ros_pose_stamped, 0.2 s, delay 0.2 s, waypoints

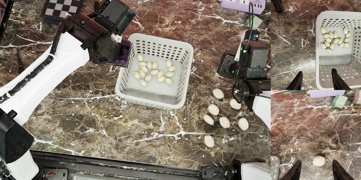R 355 -309 105, 68 -7 -73, -23 -96 -12, 54. L 335 46 180, 26 -16 -95, -22 -97 11, 49. Camera -10 -7 883, 33 0 -94, -1 -100 -1
right_pose: {position: {x: 0.3550, y: -0.3092, z: 0.1051}, orientation: {x: -0.921, y: 0.133, z: -0.365, w: 0.014}}
right_gripper: {position: 0.0538}
left_pose: {position: {x: 0.3350, y: 0.0457, z: 0.1797}, orientation: {x: 0.983, y: -0.102, z: 0.137, w: 0.069}}
left_gripper: {position: 0.0494}

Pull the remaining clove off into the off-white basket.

right_pose: {position: {x: 0.3548, y: -0.3096, z: 0.1049}, orientation: {x: -0.919, y: 0.135, z: -0.370, w: 0.014}}
right_gripper: {position: 0.0540}
left_pose: {position: {x: 0.3299, y: 0.0516, z: 0.1818}, orientation: {x: 0.985, y: -0.101, z: 0.129, w: 0.061}}
left_gripper: {position: 0.0496}
